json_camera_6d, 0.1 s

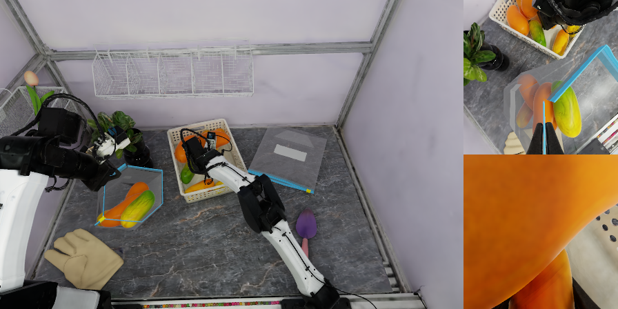R -81 25 1072, 9 -7 99, 99 12 -8, 54. L -304 50 682, 27 22 94, 76 54 -35, 1. Camera 875, -1 -63 -77
{"right": {"position": [-0.081, 0.025, 1.072], "rotation": [0.114, -0.990, -0.085, 0.989, 0.121, -0.085], "gripper": 0.054}, "left": {"position": [-0.304, 0.050, 0.682], "rotation": [0.585, -0.811, 0.023, 0.763, 0.541, -0.354], "gripper": 0.001}}

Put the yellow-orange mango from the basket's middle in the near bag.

{"right": {"position": [-0.075, 0.007, 1.028], "rotation": [0.128, -0.986, -0.108, 0.988, 0.135, -0.069], "gripper": 0.049}, "left": {"position": [-0.304, 0.050, 0.682], "rotation": [0.585, -0.811, 0.023, 0.763, 0.541, -0.354], "gripper": 0.000}}
